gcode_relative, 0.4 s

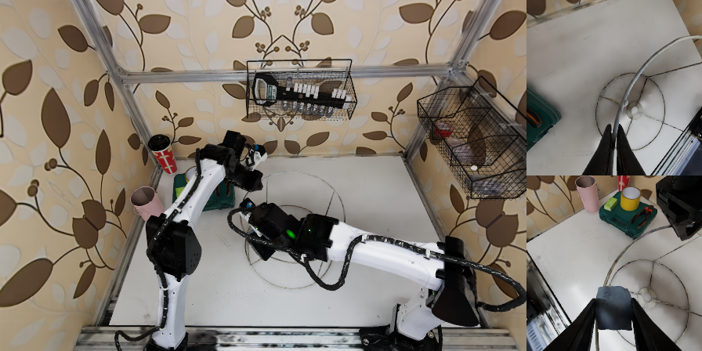R 250 57 223, 52 45 -73, 67 -74 1, 43. L 443 37 197, 19 -50 -84, -65 -71 28, 5. Camera -107 42 879, 66 -3 -75, -9 -100 -4

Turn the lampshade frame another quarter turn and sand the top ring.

T1 G91 G1 X17.3 Y12.0 Z-1.9 A-0.1 B0.5 C-4.3 S0.0
T2 G91 G1 X-0.3 Y-0.5 Z0.5 A0.2 B0.1 C0.3 S0.0
